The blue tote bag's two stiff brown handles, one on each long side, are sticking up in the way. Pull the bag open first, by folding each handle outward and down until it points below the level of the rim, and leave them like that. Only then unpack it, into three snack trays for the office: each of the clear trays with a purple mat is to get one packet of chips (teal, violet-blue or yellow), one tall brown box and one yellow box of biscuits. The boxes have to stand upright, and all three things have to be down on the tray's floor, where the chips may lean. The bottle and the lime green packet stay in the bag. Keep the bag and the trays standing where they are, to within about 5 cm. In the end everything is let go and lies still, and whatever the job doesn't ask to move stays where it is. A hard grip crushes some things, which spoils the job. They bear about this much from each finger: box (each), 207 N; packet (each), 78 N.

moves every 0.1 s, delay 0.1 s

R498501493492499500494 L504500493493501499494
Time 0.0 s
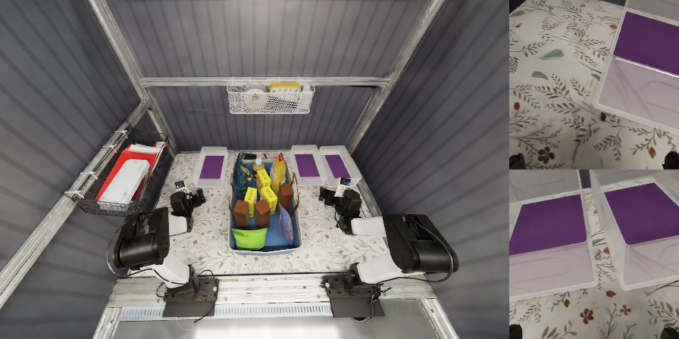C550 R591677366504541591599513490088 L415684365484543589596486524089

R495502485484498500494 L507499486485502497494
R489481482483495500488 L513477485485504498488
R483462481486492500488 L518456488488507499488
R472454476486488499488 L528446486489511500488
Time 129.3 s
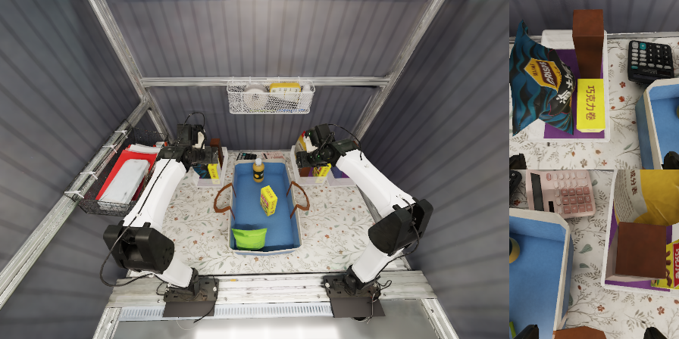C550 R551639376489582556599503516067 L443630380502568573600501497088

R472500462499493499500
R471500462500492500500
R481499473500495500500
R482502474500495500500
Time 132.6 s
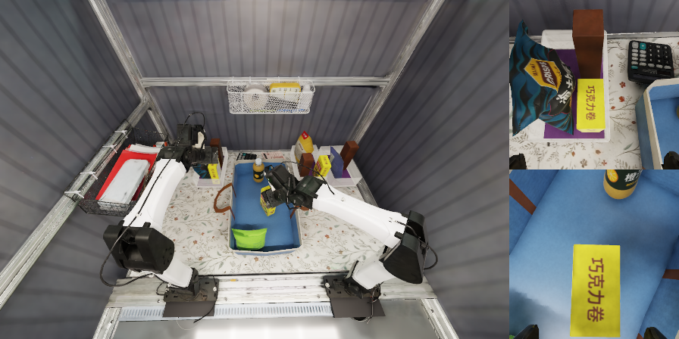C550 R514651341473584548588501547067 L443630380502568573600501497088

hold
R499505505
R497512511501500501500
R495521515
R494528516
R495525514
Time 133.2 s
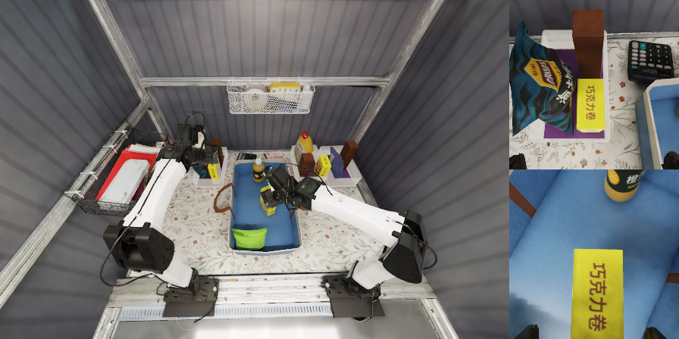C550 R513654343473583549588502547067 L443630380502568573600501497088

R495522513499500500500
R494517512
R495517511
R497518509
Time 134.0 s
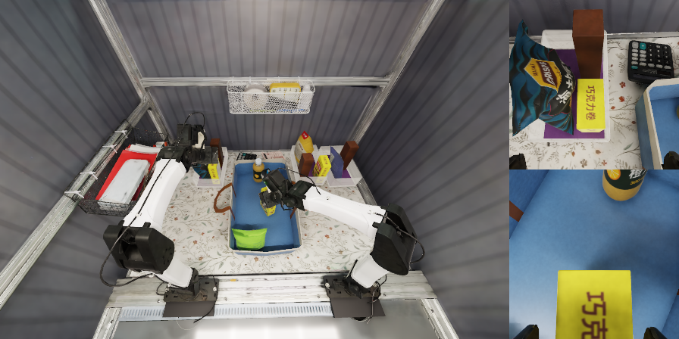C550 R511663347473583550589502545067 L443630380502568573600501497088

R499515506
R499512504
R500510503
R500509502
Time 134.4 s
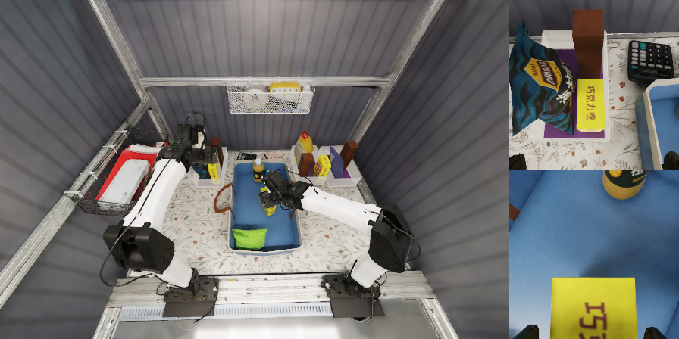C550 R511665348473583549589502546067 L443630380502568573600501497088

R500509502
R500508502
R500508502
R500507502
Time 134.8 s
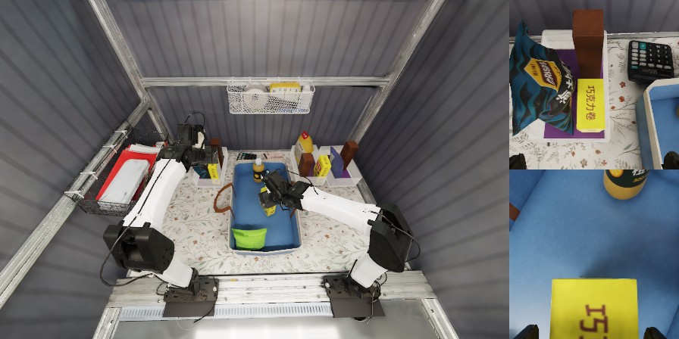C550 R511666348473583549589502546067 L443630380502568573600501497088

R500504501
hold
hold
hold
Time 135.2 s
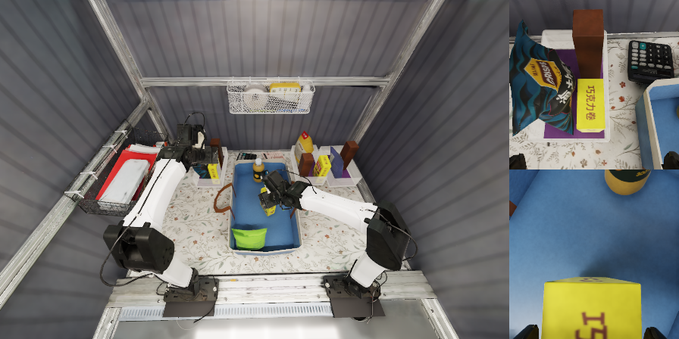C550 R511667348473584547588502547067 L443630380502568573600501497088

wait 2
R500499501500501500494
R500499501500501500494
R500499501500501500488
R500499501500501500488
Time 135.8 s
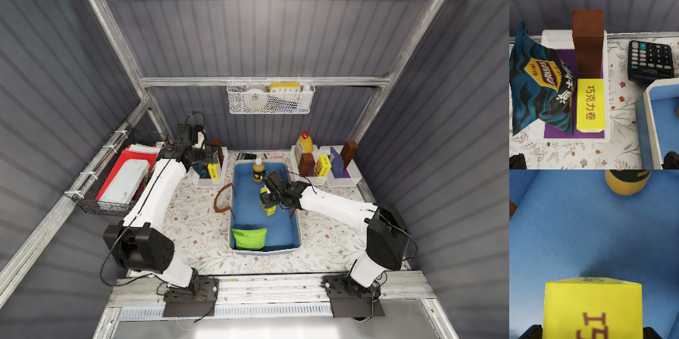C550 R511667348473584547588502547059 L443630380502568573600501497088

R500499501500501500488
R500499500500501500488
R500499501500501499488
R500498501501500500488
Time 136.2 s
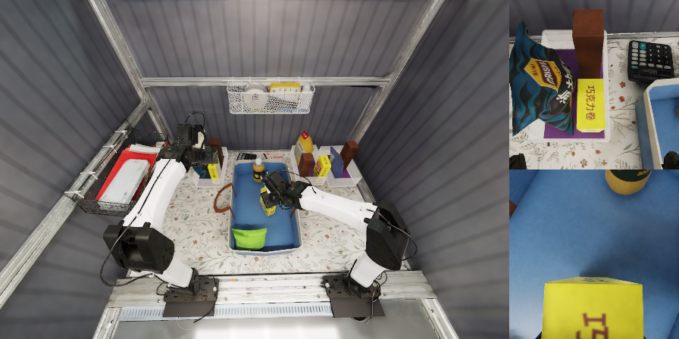C550 R511668348473584547588502547041 L443630380502568573600501497088

R500498500501500500488
R501498500501500500488
R501498500501500500488
R500498500500500500494
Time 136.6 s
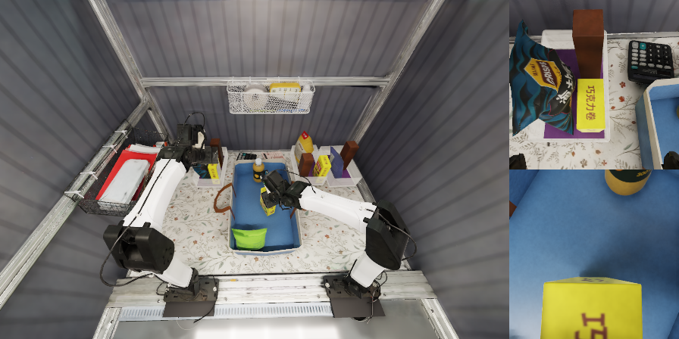C550 R511668348474584547588501547035 L443630380502568573600501497088

R500499499500500500494
R505486495498500498494
R509473491496501496504
R511452492495501496500
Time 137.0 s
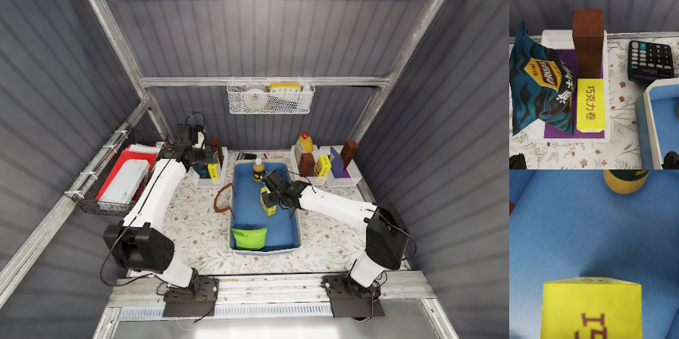C550 R512667348475585547588501547035 L443630380502568573600501497088

R512438492496502498500
R517433492496504499500
R524435489495505499500
R533439491494506498500
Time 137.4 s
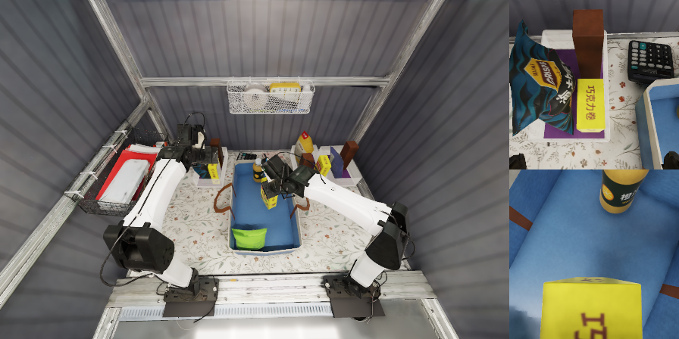C550 R512647349475585547589501545035 L443630380502568573600501497088

R539442492493507498500
R547453495493507498500
R550466497492507497500
R550485498491505495500
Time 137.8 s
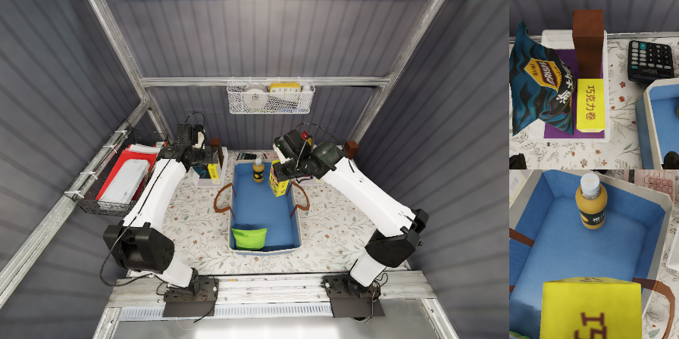C550 R524622352477583551594504535035 L443630380502568573600501497088

R547492499491503495500
R540497499493500495500
R538499500494499496500
R538499501496499496500
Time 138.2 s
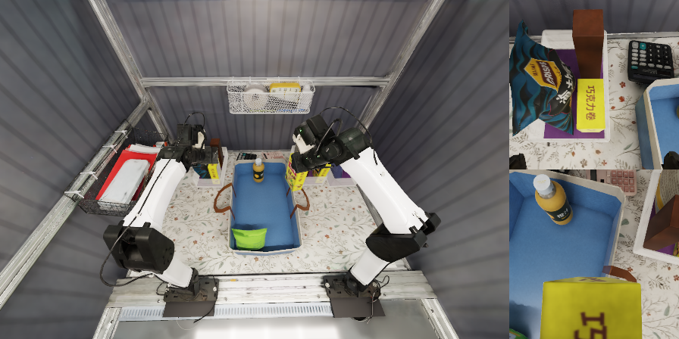C550 R538618355483586549596502528035 L443630380502568573600501497088

R539497502497499497500
R540495502499498497500
R541494501500498498500
R542493499501498498500
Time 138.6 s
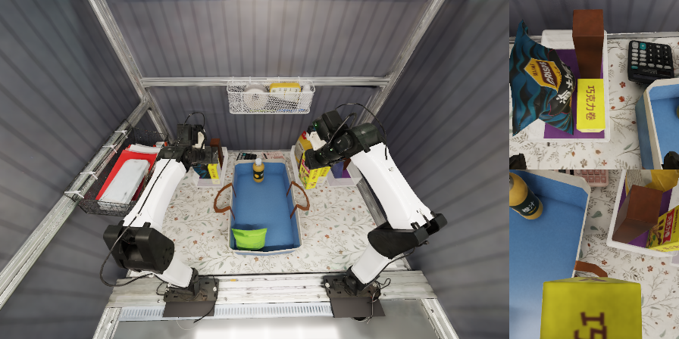C550 R552619359490588547597499524035 L443630380502568573600501497088

R527494495500497499500
R526497496499497498500
R529501498499497498500
R536502499499498498500
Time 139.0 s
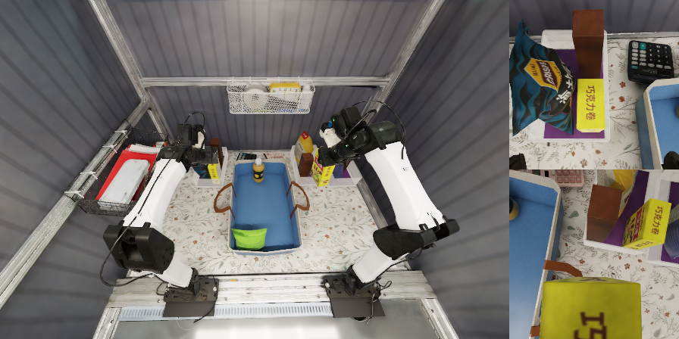C550 R564617360493588548598496522035 L443630380502568573600501497088

R529501498
R527499499500497499500
R527498500500497499500
R534499501500498498500
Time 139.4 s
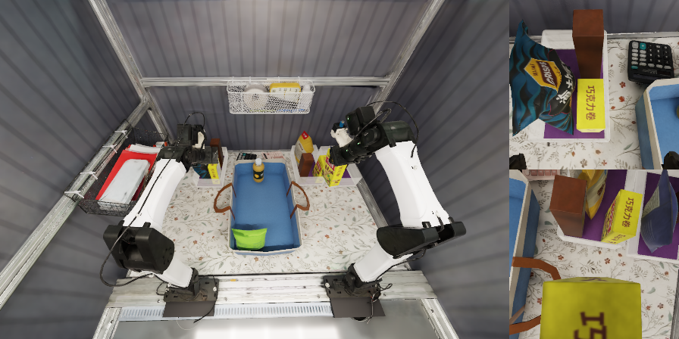C550 R576619361497589546598493519035 L443630380502568573600501497088

R527499501
R525500503501498499500
R527501505501498499500
R534502508501498499500
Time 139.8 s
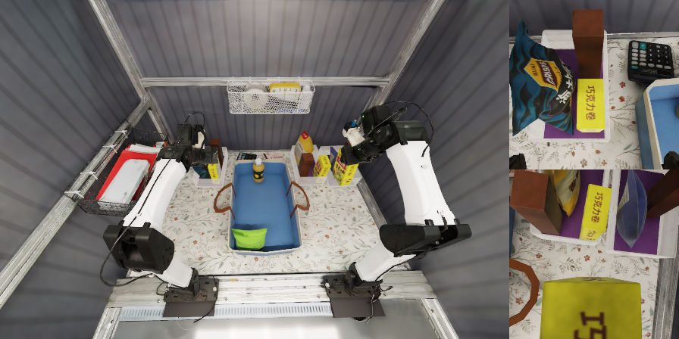C550 R587619362501589546598490515035 L443630380502568573600501497088

R527502508
R525503514502498500500
R525503518504498501500
R531503522505499501500
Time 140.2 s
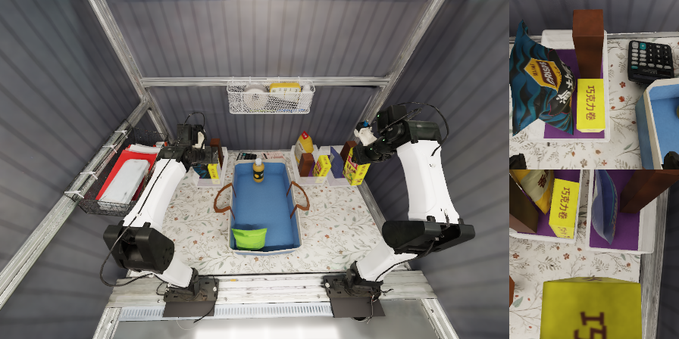C550 R599620364505589546599488512035 L443630380502568573600501497088

R526501518505499500500
R523502523506498501500
R523502528508497501500
R528503533510497502500
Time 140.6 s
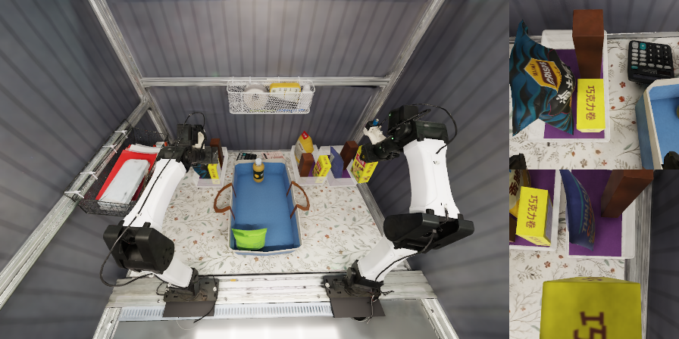C550 R609621368507587548599487508035 L443630380502568573600501497088

R522502527509497502500
R518504531510497502500
R515506535512495503500
R518513541514495504500
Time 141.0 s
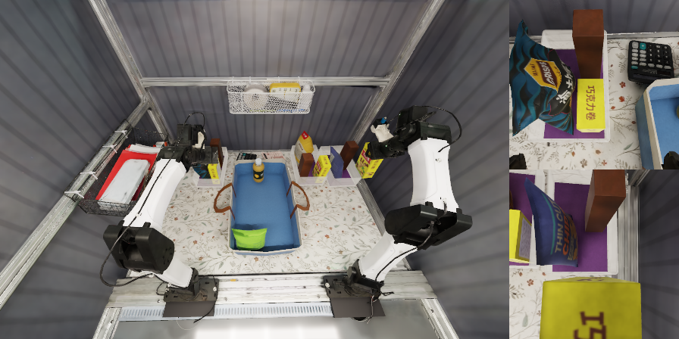C550 R618623375508584554599487505035 L443630380502568573600501497088

R514514533510496504500
R511521531509496504500
R506522529510495504500
R504524527509495505500
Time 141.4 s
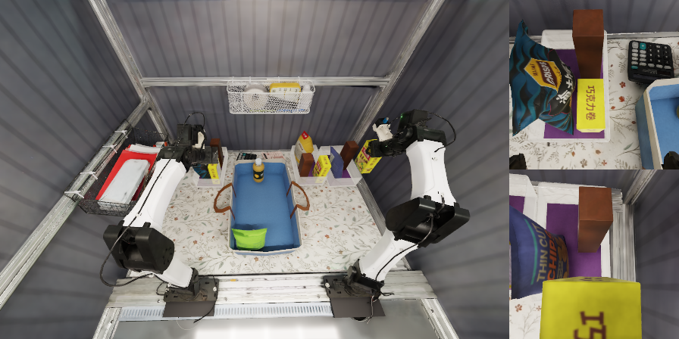C550 R624628383505580560599490504035 L443630380502568573600501497088

R505520525509495505500
R503507521509496503500
R501509517507496503500
R498512513505496503500
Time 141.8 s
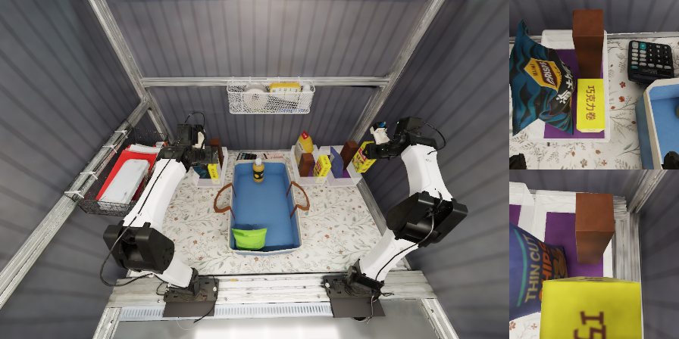C550 R626634388502576565600492505035 L443630380502568573600501497088

R498516511503497504500
R499516509502497504500
R499513509503497504500
R499514508503497504500
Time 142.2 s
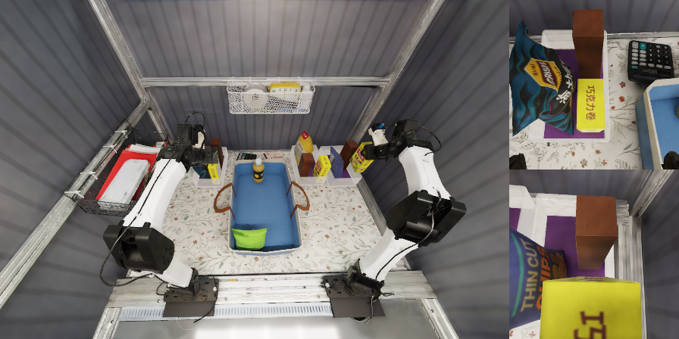C550 R626637390501575566600493506035 L443630380502568573600501497088

R498515507502497504500
R498514507502497503500
R498510507502497503500
R498508506502498503500
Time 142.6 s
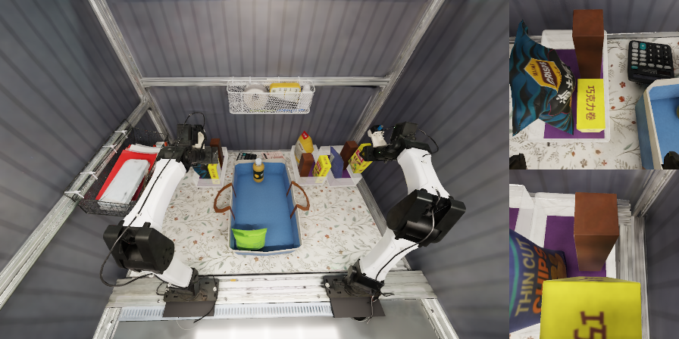C550 R626640390500575566600494507035 L443630380502568573600501497088

R498507505501498503500
R497506504501498503500
R497507504501498503500
R497507504501498503500
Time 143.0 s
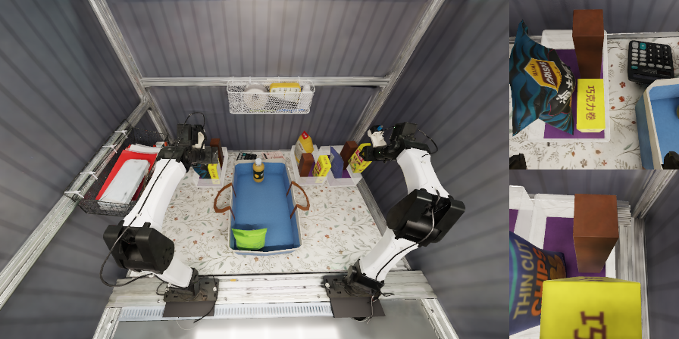C550 R626640391500574567600494507035 L443630380502568573600501497088

R498507503501498503500
R498505502
R499502501
hold
